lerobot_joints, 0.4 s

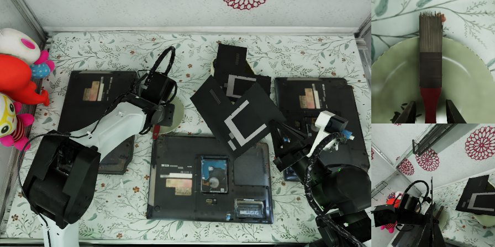R joints 17 40 16 23 -11 39, 279 -184 256, 88 48 -1, 37 -70 -62, 2. L joints -30 123 83 -27 -7 -16, 430 84 25, 41 -9 -91, -22 -98 0, 35. Camera 54 23 821, 39 -2 -92, -5 -100 0
{"right_j1.pos": 16.8, "right_j2.pos": 40.2, "right_j3.pos": 16.4, "right_j4.pos": 22.7, "right_j5.pos": -11.4, "right_j6.pos": 38.9, "right_grip.pos": 2, "left_j1.pos": -29.7, "left_j2.pos": 122.7, "left_j3.pos": 82.6, "left_j4.pos": -26.9, "left_j5.pos": -7.2, "left_j6.pos": -15.8, "left_grip.pos": 37}

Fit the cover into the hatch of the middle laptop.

{"right_j1.pos": 18.4, "right_j2.pos": 41.2, "right_j3.pos": 15.7, "right_j4.pos": 25.1, "right_j5.pos": -9.2, "right_j6.pos": 41.2, "right_grip.pos": 0, "left_j1.pos": -29.8, "left_j2.pos": 115.8, "left_j3.pos": 83.0, "left_j4.pos": -32.7, "left_j5.pos": -6.0, "left_j6.pos": -17.5, "left_grip.pos": 38}
